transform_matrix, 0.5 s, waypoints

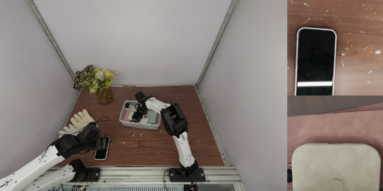R 385 5 41, 8 42 -90, 95 -30 -5, 76. L 146 205 133, 40 -16 -90, 4 -98 19, 93. Camera -132 -70 871, 66 1 -75, 0 -100 -2
right matrix: 0.290 0.954 0.080 0.385 0.856 -0.296 0.424 0.005 0.428 -0.054 -0.902 0.041; gripper: 0.076
left matrix: 0.915 0.043 0.402 0.146 0.115 -0.981 -0.157 0.205 0.388 0.190 -0.902 0.133; gripper: 0.093

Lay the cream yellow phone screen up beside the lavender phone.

right matrix: 0.289 0.954 0.081 0.385 0.856 -0.296 0.425 0.004 0.429 -0.054 -0.902 0.051; gripper: 0.060
left matrix: 0.947 0.032 0.321 0.199 0.315 -0.300 -0.900 0.120 0.068 0.953 -0.294 0.250; gripper: 0.094
